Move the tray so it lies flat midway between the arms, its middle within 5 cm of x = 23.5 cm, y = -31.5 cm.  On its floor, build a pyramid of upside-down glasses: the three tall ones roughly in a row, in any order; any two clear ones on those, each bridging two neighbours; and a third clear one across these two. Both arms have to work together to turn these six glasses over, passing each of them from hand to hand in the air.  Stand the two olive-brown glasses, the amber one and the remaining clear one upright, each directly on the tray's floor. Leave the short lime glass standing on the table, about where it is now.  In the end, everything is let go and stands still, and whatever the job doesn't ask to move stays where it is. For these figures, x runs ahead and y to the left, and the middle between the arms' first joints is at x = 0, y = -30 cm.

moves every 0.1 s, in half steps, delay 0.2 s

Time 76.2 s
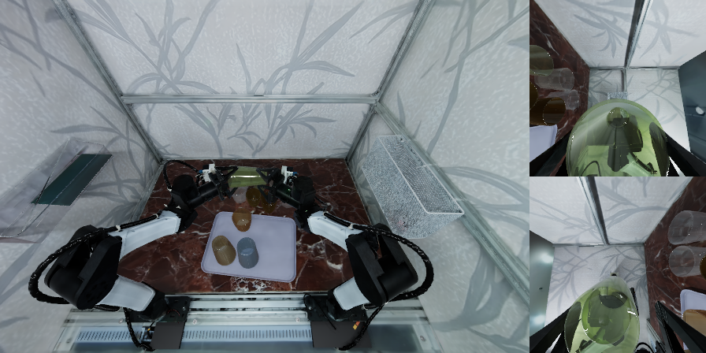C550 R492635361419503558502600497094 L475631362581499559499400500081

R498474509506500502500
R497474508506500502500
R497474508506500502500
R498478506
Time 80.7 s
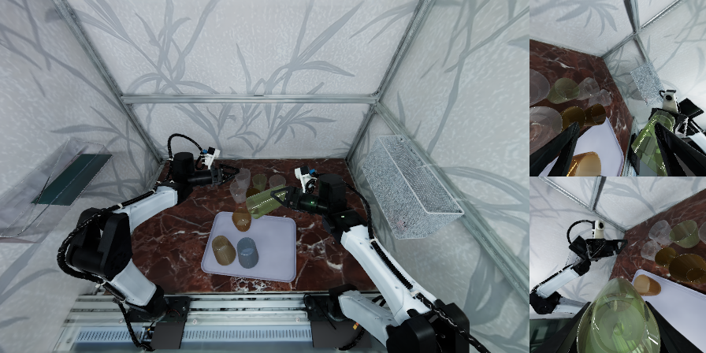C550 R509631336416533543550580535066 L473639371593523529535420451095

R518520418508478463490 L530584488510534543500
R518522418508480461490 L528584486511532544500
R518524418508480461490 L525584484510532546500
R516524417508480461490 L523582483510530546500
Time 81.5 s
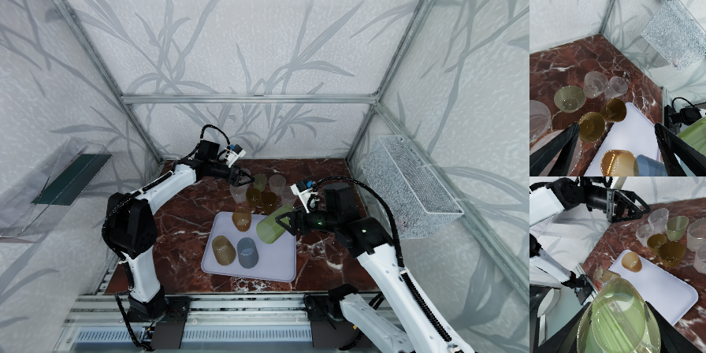C550 R513632318424554536564551557066 L485646372586549512539451422095

R504540432508486461490 L516578467511528549500
R501546443508488461490 L514578465511528549500
R491552465508490461490 L511580466511528549500
R485558486511494460490 L509580469511528549500
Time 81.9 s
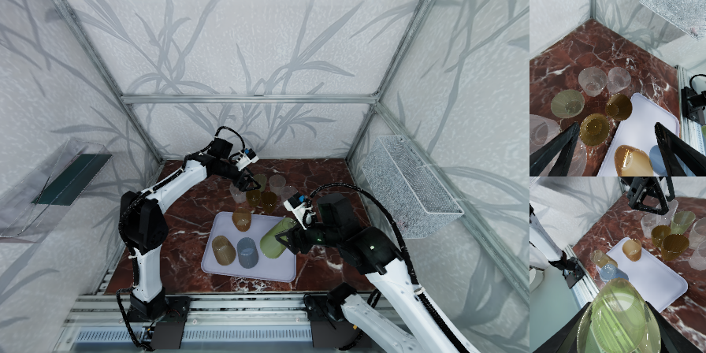C550 R512635305432565533564531571066 L492650368575565508533473410095

R485562503511496460490 L507578475511526549500
R485560509510498465490 L501576476509524545500
R489550514509500472490 L496572479504518541500
R496542512509502479490 L491570483499514534500
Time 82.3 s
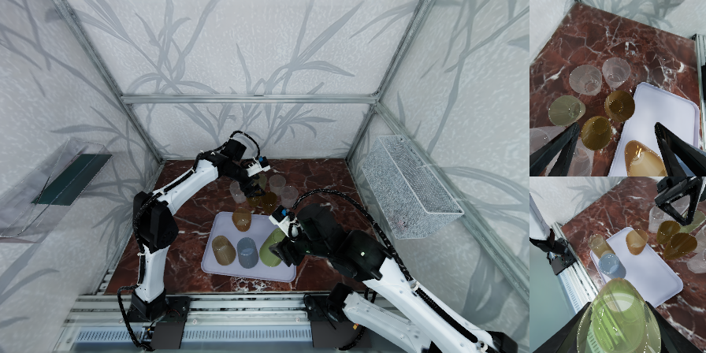C550 R507641303442575532561514578066 L498655366564577508523491403095

R499536507507500485490 L487566487497510530500
R502538504504502488490 L486564489495508526500
R503542500503500487490 L487562487492508524500
R502542497500500487490 L491558488493508522500
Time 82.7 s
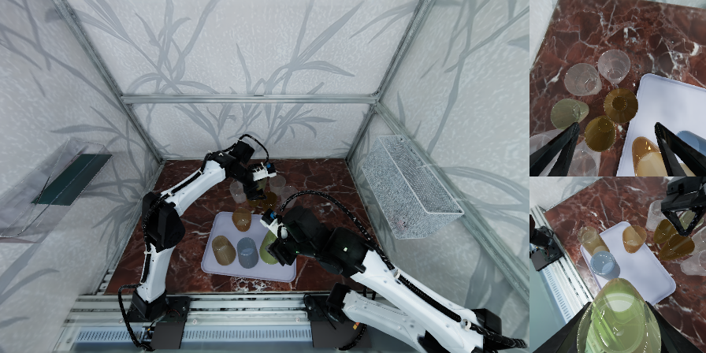C550 R505644304448578535561505579066 L499658365556582510517500401095

R501540498500500487490 L493558487491506521500
R501538498499500489490 L492558484491506521500
R505534496499500492490 L489554484489504517500
R506528495498502493490 L488548486488502516500
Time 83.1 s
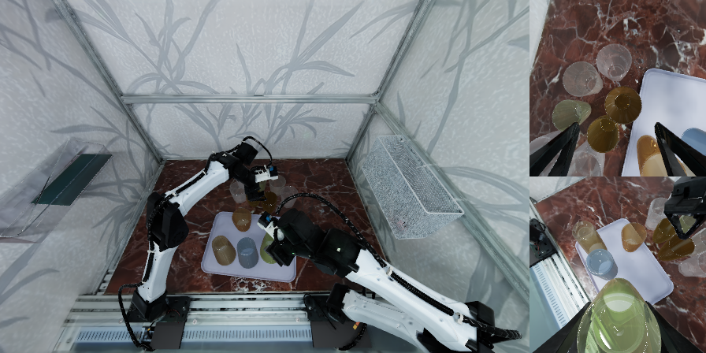C550 R504647305451579536560500580066 L500660365552585511513505401095

R508526493496502495490 L485546486487500513500
R508522493495502496490 L485544486486500512500
R508524493495502496490 L487544485484500511500
R508524493495502496490 L487544485484500511500
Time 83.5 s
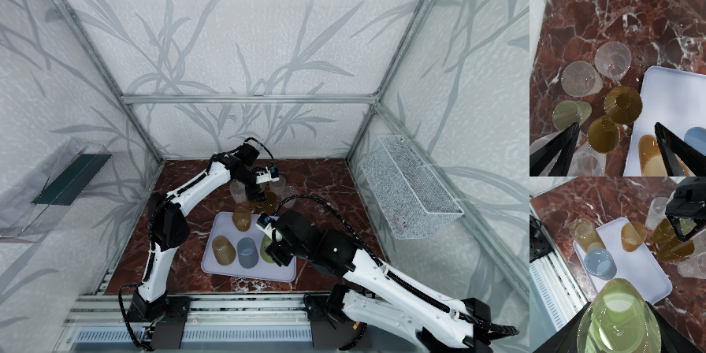C550 R504648305452579537559498581066 L500661365551585512512507401095

R508520493495502496490 L488540486485500509500
R505508496 L490528490490500507500
R502502497 L495512494495500504500
hold
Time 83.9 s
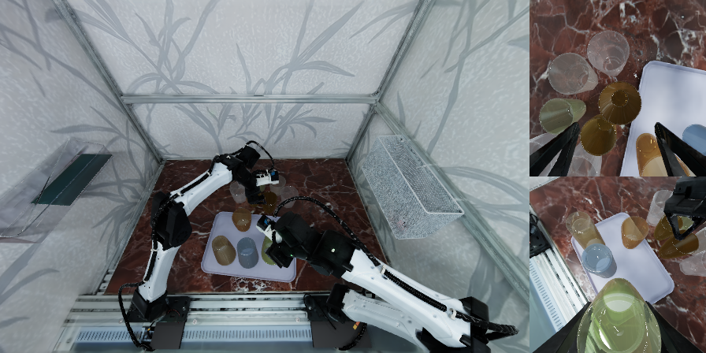C550 R505651304453581536559498581066 L499666364547588507512502401095

hold
L500496503
L500496503
L500496503
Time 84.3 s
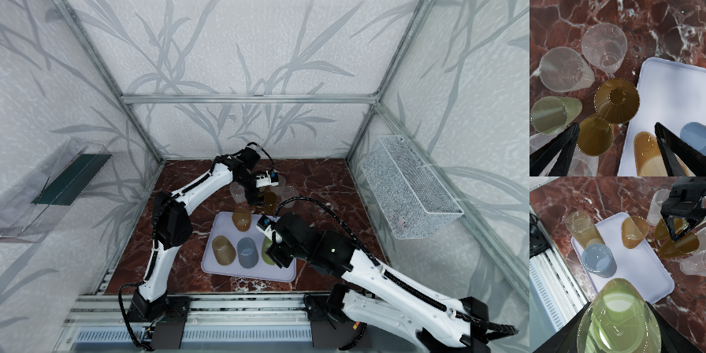C550 R505651304453581536559499581066 L498667363546589505511500401095

L502496501
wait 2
R498516503 L508506503
R494530505 L514514505
R490556507 L525534510
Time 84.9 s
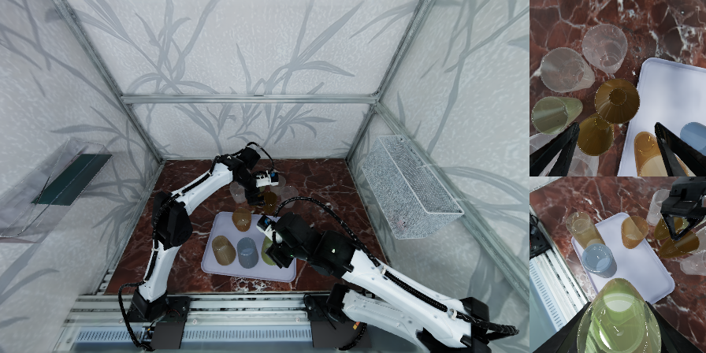C550 R505651304453581536560499580066 L498667363546588506511500401095

R485564513 L534550511
R482556514 L535550510
R481542515505500506490 L535546507
R481530515505500509490 L529534508
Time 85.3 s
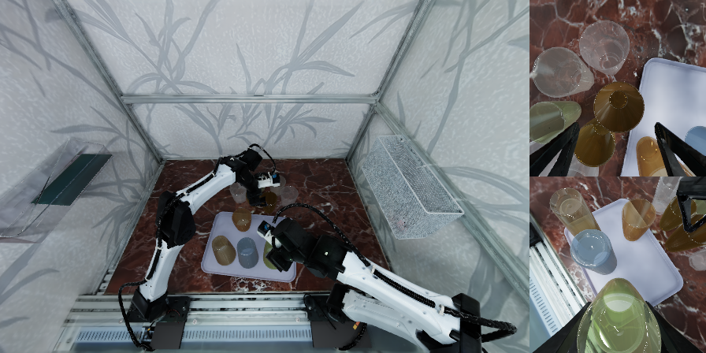C550 R506663303457584533560499580066 L501673364546589504510499401095

R482526514505500509490 L525526510505496496500
R486524512505500506490 L521530509
R486518512504500505490 L516536505
R486514512504500505490 L513542500
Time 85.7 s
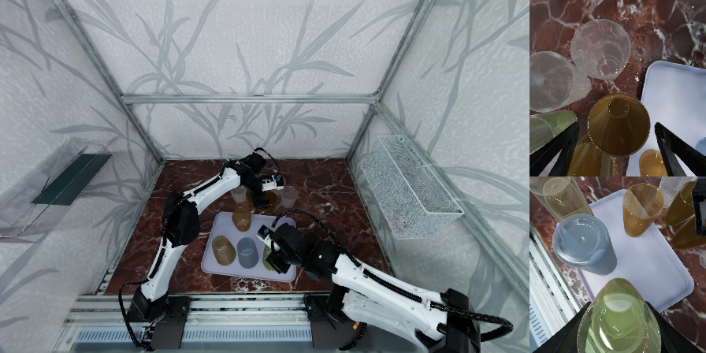C550 R505669304456583534560499580066 L504675365547588505510501400095

R487508510504500505490 L510538497
R492508507 L506534495
R496510505 L506532495
R500512503 L505534494
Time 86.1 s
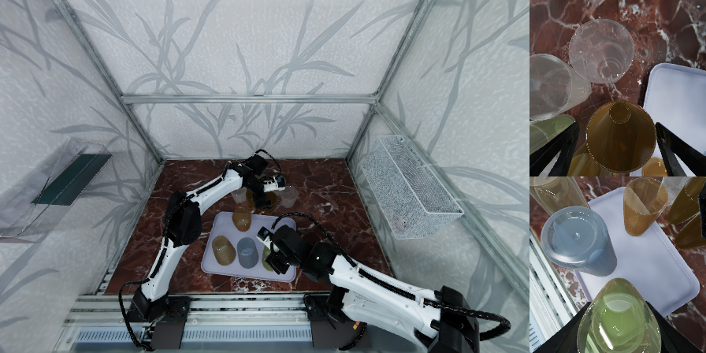C550 R505672304455582535560499580066 L506678365548588506510501401095

R499508502 L505530494
R498504503 L504526495
R498504503 L504520498
R498504503 L504516498
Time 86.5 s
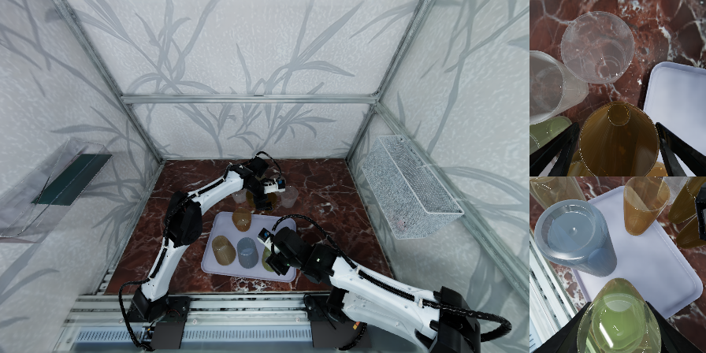C550 R505673304454581535560499580066 L506680364547588506510501401095

R499504502 L502516497
R500504503 L502516497
R500504503 L502516497
R499504502 L501510498
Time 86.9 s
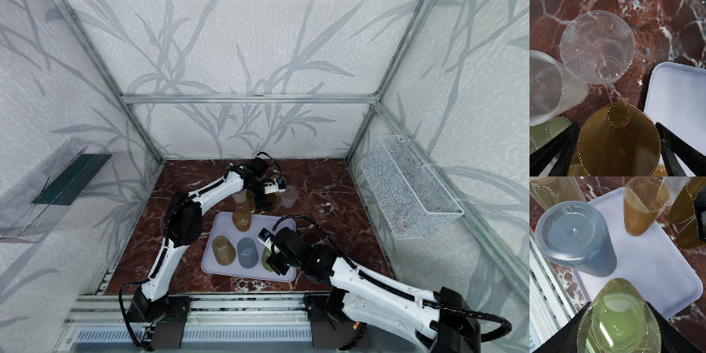C550 R505673304453581536560499580066 L507681364547588506511501401095

L500506500
L498506499
L498504499
hold
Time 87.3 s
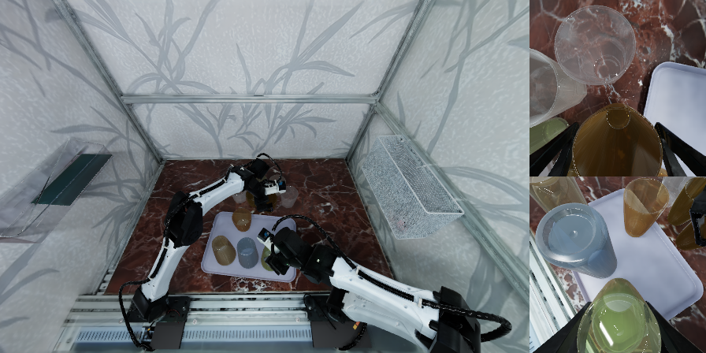C550 R504673304453581536560499580066 L507682364547588507512501401095

hold
R503502500
R504502498
R504502498
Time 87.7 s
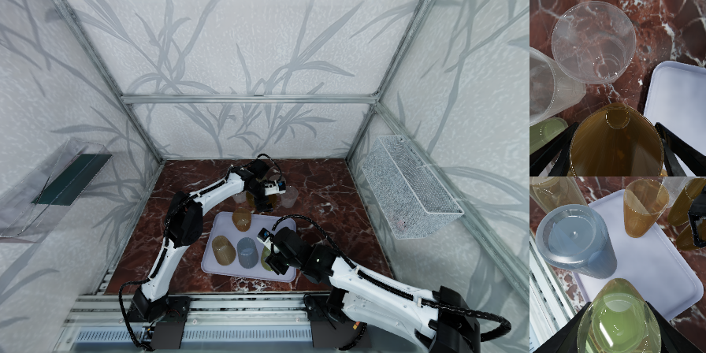C550 R504673304453580536560499580066 L507682364547588506512501401095

R504502498500500497530 L500500500498500499468
R504502498500500497530 L500500500498500499467
R504502498498500499520 L500500500498500499483
L500500500498500499488
L500498500500500500488
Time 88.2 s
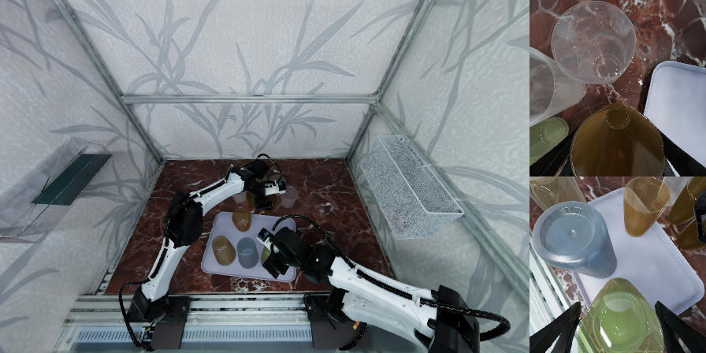C550 R504674304453581536560499580094 L507682364547588506512501401075

L500500500499500502488
hold
R498496499
R500496500
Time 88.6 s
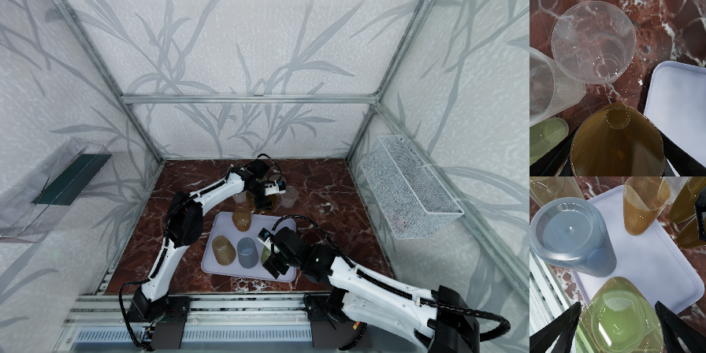C550 R505674304454581535560499580094 L507682364547588506512501401075

hold
hold
hold
hold
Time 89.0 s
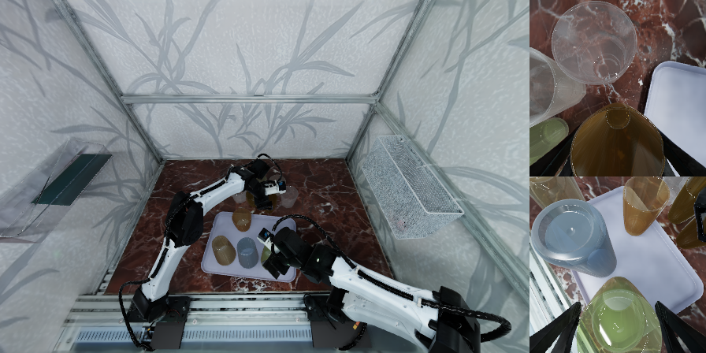C550 R505674304454581536560499580094 L507682364546588506512501401075

hold
L498484499
L498472496
L497444485501498498490
L496420476502494497490
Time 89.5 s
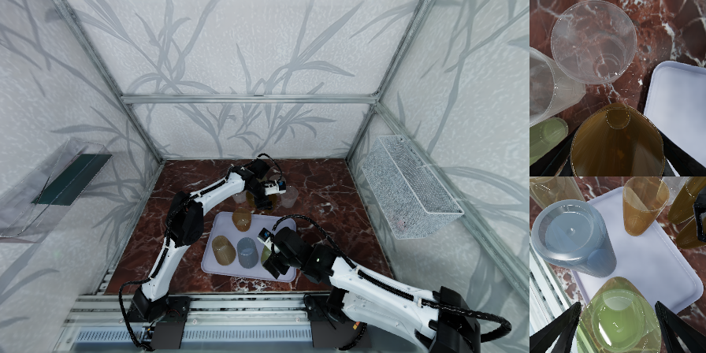C550 R505674304454581536560499580094 L507682364546589505512500401075

L497414475502492497490
L497388465506490495490
L497368458509488492490
L496370459512488491490
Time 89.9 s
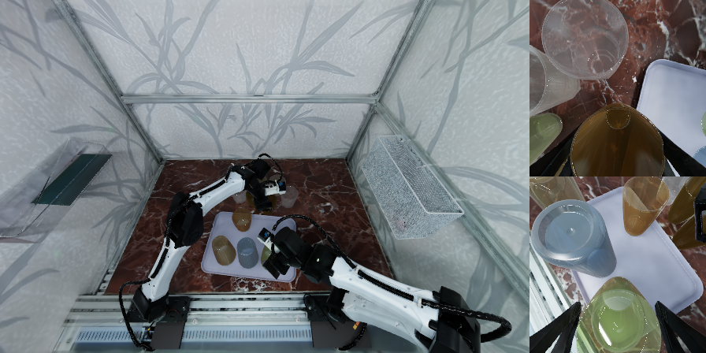C550 R505674304454581536560499580094 L506680361543590503514496401075

R504488495 L487376452509488492490
R510476490 L476390449506486495490
R511470489 L470410454504486498490
R519446485 L456418459505486496490
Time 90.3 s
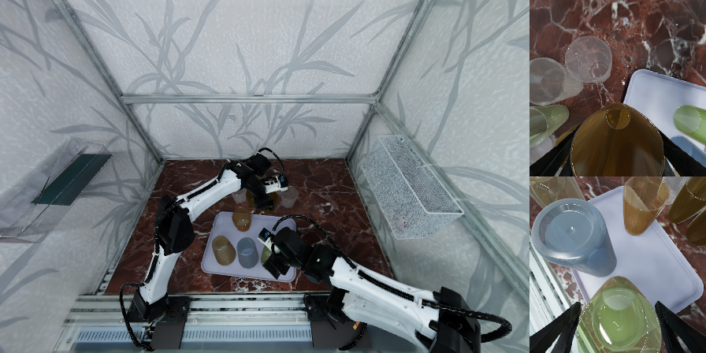C550 R506673304454581535560499580094 L506665354545589507519498402075

R525426481 L444424464505486496490
R530410480 L434428464505486496490
R532420507500502497500 L428430475509486495490
R534438534495506494500 L418438482509486495490
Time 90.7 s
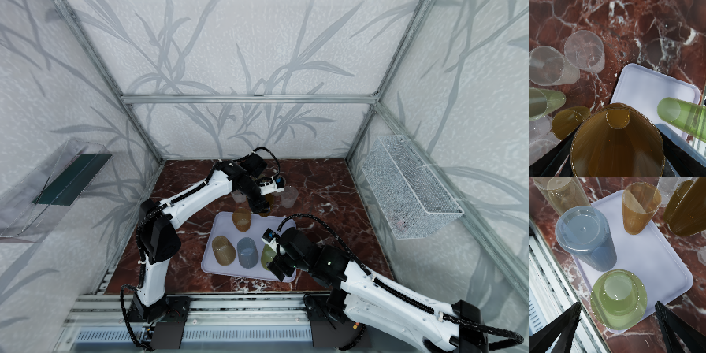C550 R509664301452580537560499580094 L499658346543590507524497403075

R531450552495506491500 L415448490509484495490
R515466562493502492500 L418454495510486493490
R503476568496500495500 L421460494512488494490
R497480576497500498500 L424462497512488494490
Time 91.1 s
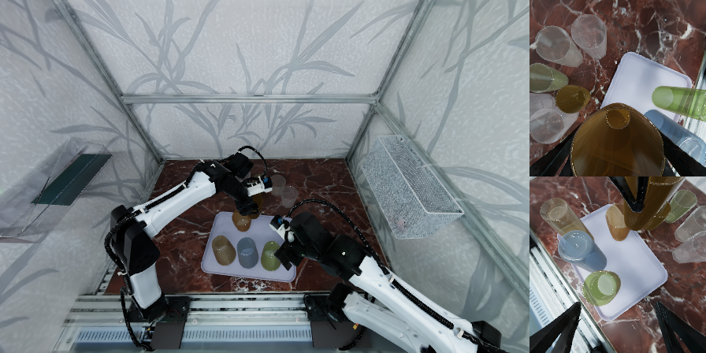C550 R515655310458582538566499575094 L487654343542590510531496405075

R493480555 L449462501513492493490
R488478561502498501500 L448466502515494491490
R486480570503500502500 L443472499513494493490
R488482591503504502500 L427474497513494493490
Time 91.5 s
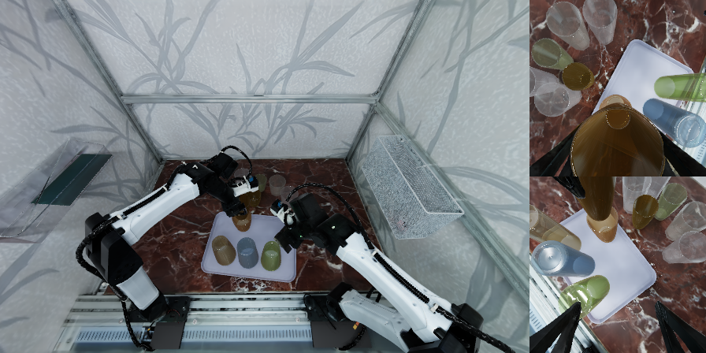C550 R516655319461585536568500573094 L477653342540591512537496407075

R488482571 L447468500513496493490
R487482573505500504500 L451472498515498491490
R487482579505502504500 L449480494513498493490
R491486597506504502500 L436490488510496493490
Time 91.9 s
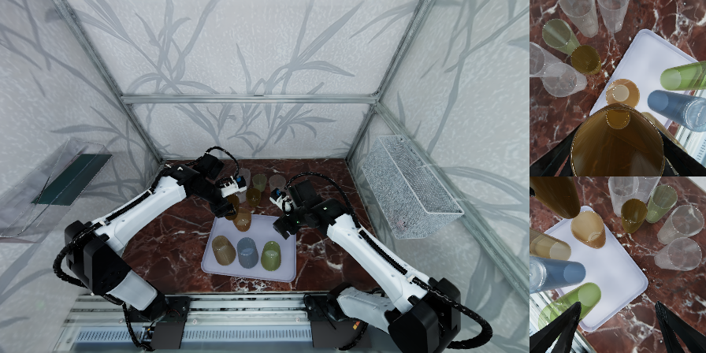C550 R516655329464586536570500571094 L467653342539591515542497409075

R491490574506502502500 L451484498513496493490
R492492572506502502500 L470498500515500491490
R494492579503504502500 L484516501515502491490
R497494599503506502500 L484536501512502491490
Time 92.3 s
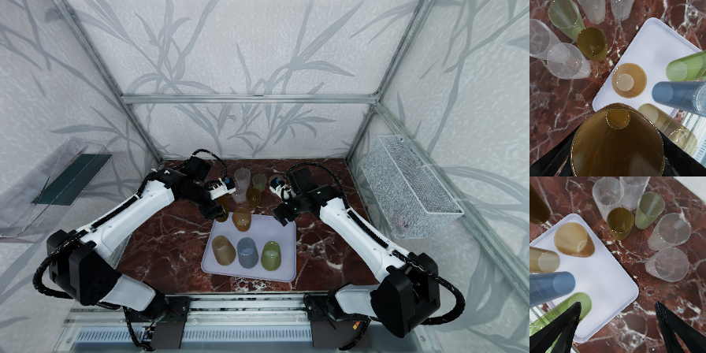C550 R517656340466587536572500569094 L457655341538591516546497411075

R495496575503504502500 L489518504513502493490
R496500570504504501500 L499492512517502491490
R498502574504504501500 L507472513519504489490
R502506595503506500500 L507470510517504491490
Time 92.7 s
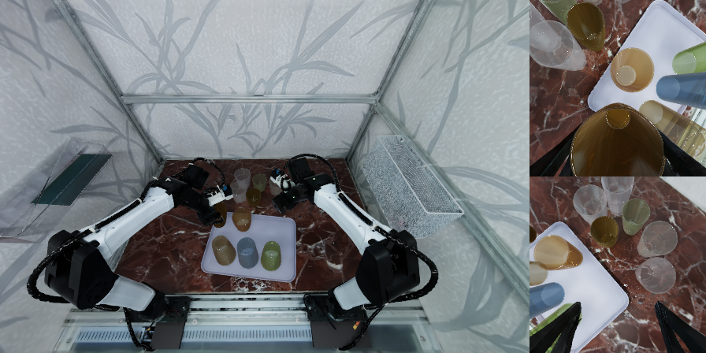C550 R518658352468588536575500566094 L454663339537592515547495412075

R501506574 L504472505515504491490
R501510571503504500500 L502474504513502493490
R502510572503506500500 L502478504510502493490
R505512585503506500500 L500488503506502495490
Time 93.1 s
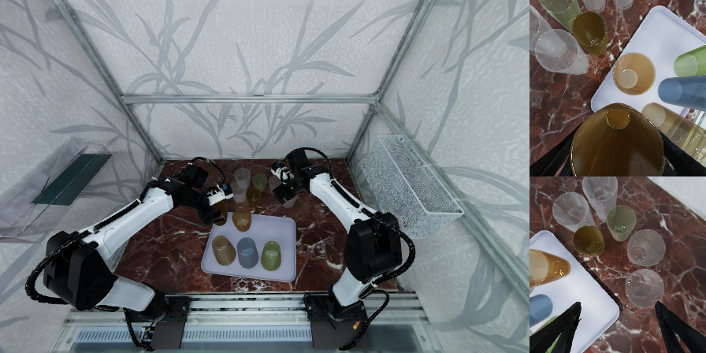C550 R519660363470588537577500563094 L455662340539590518546498411075

R506514570500506500500
R503518555500506500500 L500504500
R496516545
R495516542501504498500
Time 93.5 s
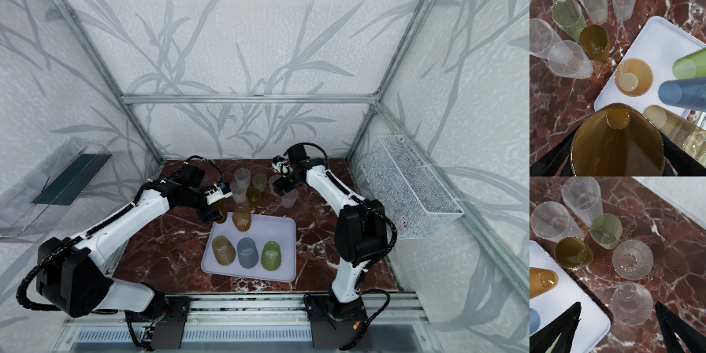C550 R520663374472588538580500560094 L455659341542588521545500411075

R497516540
R499514537
R500510536501506498500
R500506536503506500500
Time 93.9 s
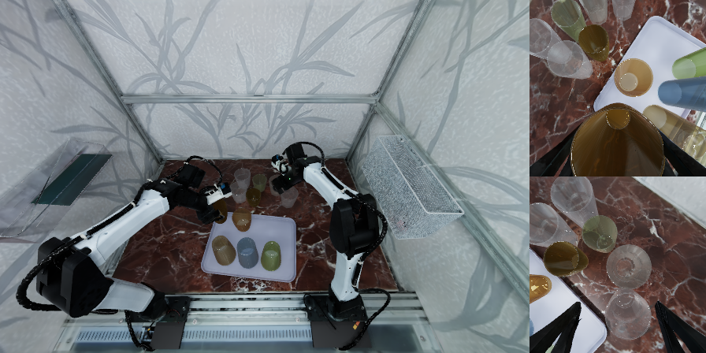C550 R520666378472589537580500560094 L455659341542588521545500411075

R500506533503506500500
R501510528501506498500
R501510528501506498500
R500506526501506498500
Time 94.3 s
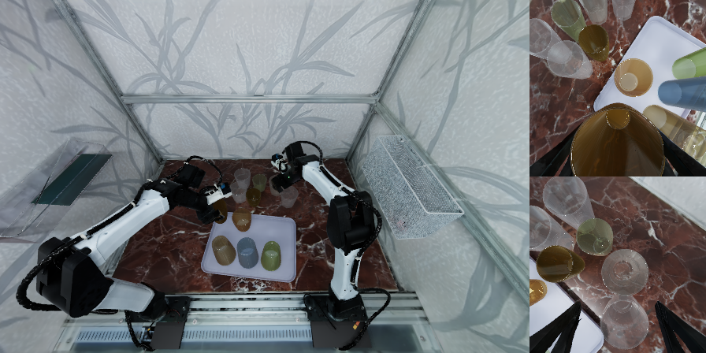C550 R520667381472589537580500560094 L455659341542588521545500411075

R501504518
R502500517
R502500514
R502502514
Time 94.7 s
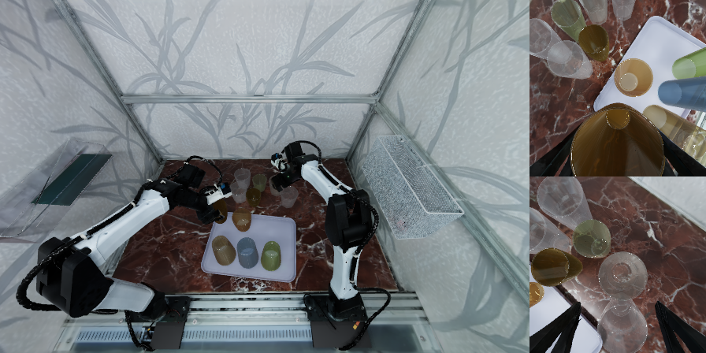C550 R520668383473589537580500560094 L455659341542588521545500411075

R502502514
R501502511
R501502506
hold
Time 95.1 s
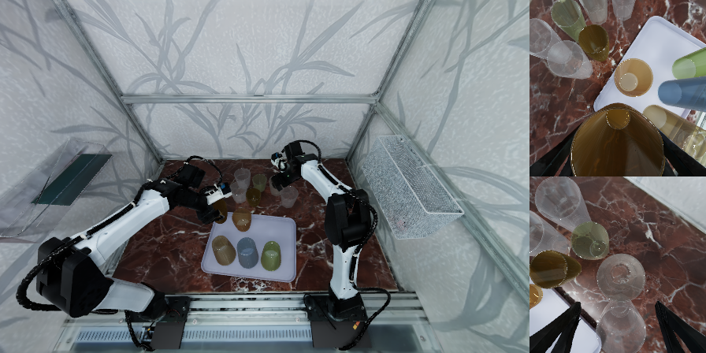C550 R520668384474589538581499558094 L455659341542588521545500411075

hold
hold
hold
R497508508 L502514504
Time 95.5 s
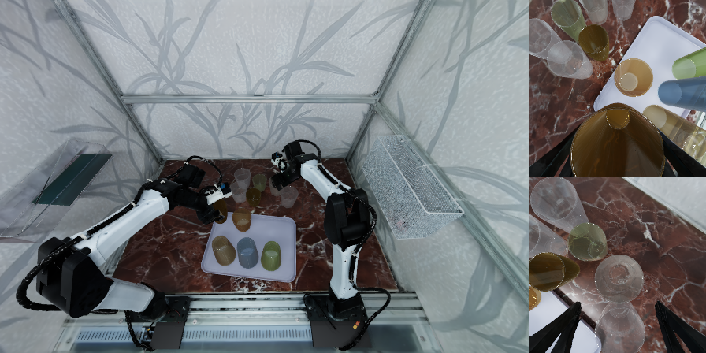C550 R520669384474589538582499557094 L455659341542588521545500411075

R492514517 L505528509
R487532530 L506558512
R483544535 L506580512
R484540531 L504578511
R483534525 L504564511
R483524522507498501500 L505548514
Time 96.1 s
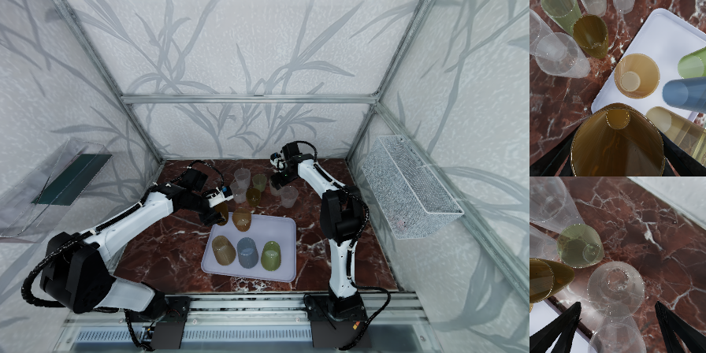C550 R519676389475590536582500557094 L455669341541589519545498411075

R483518522509498502500 L504544511
R484520518507498501500 L502544507
R485522513 L504538505
R485522509 L502532504
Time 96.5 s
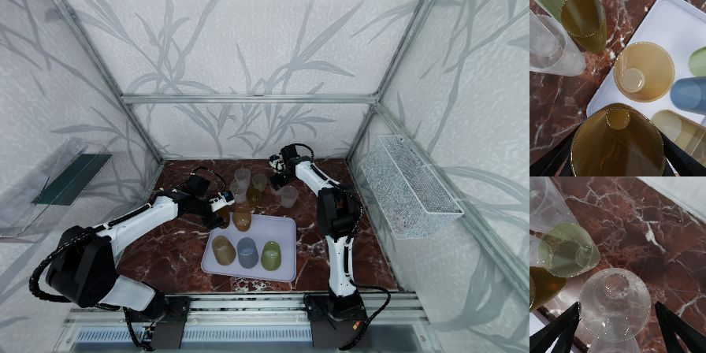C550 R518679391475589538582499557094 L455675342542589520545499411075

R485516506 L502526504
R488514503 L500524500
R487512500 L496526495
R488516499 L496528492
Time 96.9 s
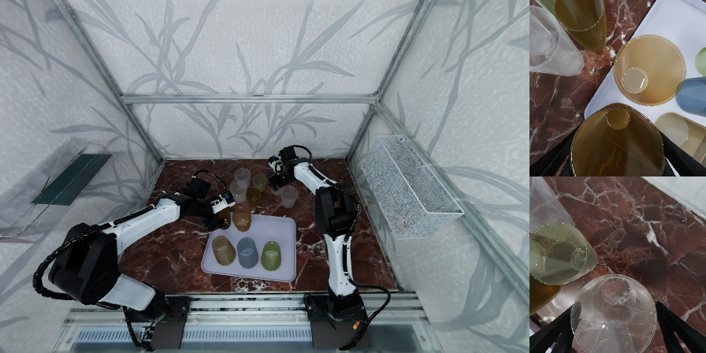C550 R517682393475589538582499557094 L456678342542588521545500411075

R489520494 L495526491
R492522491 L498518496
R493522490 L498512499
R493518490 L500510500
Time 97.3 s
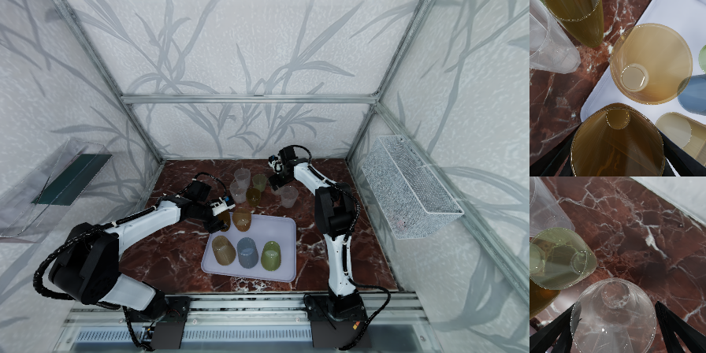C550 R517682394475588540582498557094 L455681341542588521545500411075

R493518490 L498510499
R493518490 L498510499
R493518490 L498512496
R493514490 L498510496
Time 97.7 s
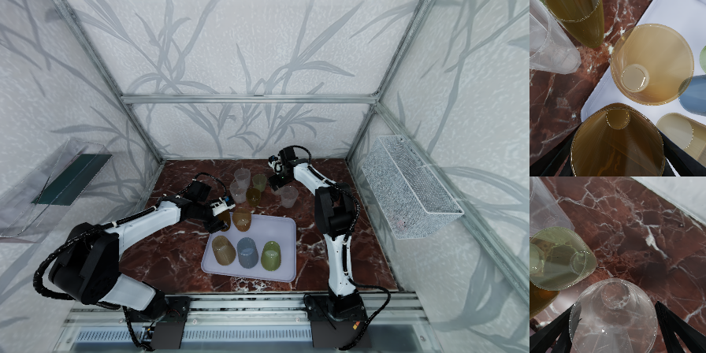C550 R517682394475588540582498557094 L455680341542588521545500411075

R495508494 L498508499
R497504498 L500504500
hold
hold
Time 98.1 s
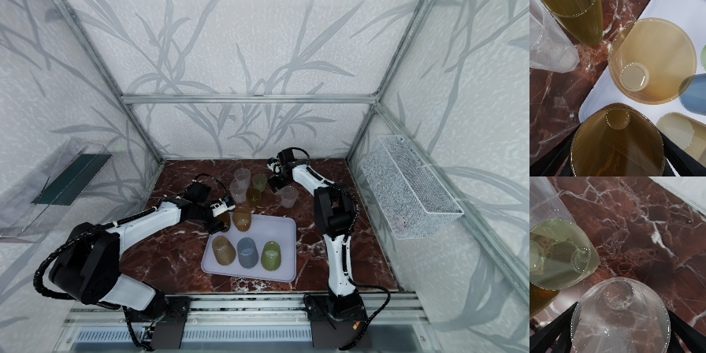C550 R516684392475589539582498558094 L455681341542588521545500411075

hold
hold
R502500501500500500475 L497502500499498502521
R502500501500500500475 L497502500499498502521
R500500500499500502487 L497502500499498502515
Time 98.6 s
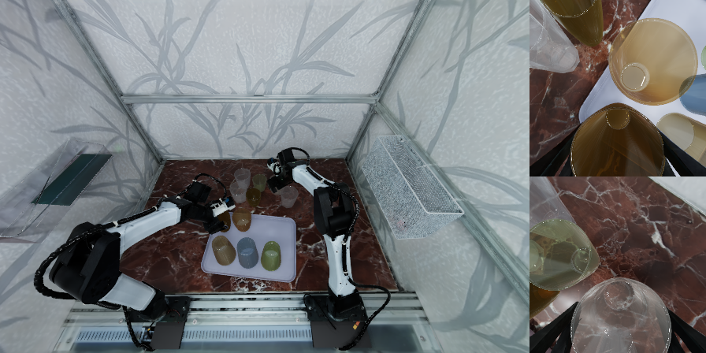C550 R516684392475588539582498557083 L455681341542588521545500411080

R500500500499500502488
R500500500499500502488
R500500500499500502488
hold
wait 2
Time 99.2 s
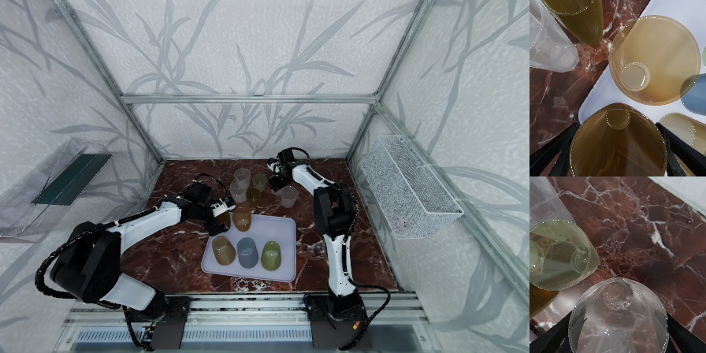C550 R516684392475588539582498557082 L455682341542588521545500411094

hold
R498494499 L495476491
R501486498 L489454484
R503474500 L483426477
R503464500 L482400478
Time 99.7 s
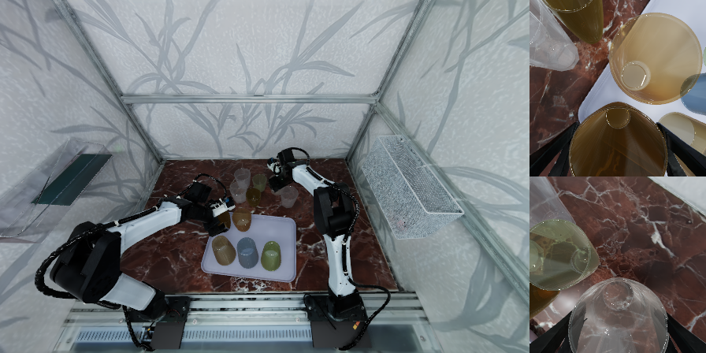C550 R516684392475588539582498557082 L454682340541589519545499411094

R506452502 L480390477505500496500
R508452506 L483416477
R512434507 L488440476491494485500
R517416508 L493454480482488474500
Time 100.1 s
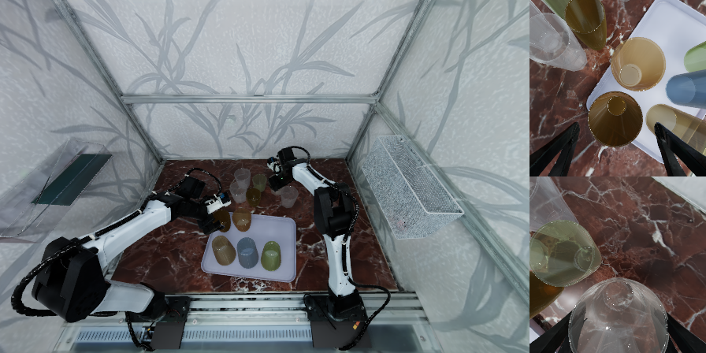C550 R516682391474589537582500558082 L452669338541588523547501412094

R518398506507500501490 L501450486478482463500
R519390505506500499490 L512438494480478454500
R516392492 L523432500481478450500
R513388487503496500490 L528430504480476447500
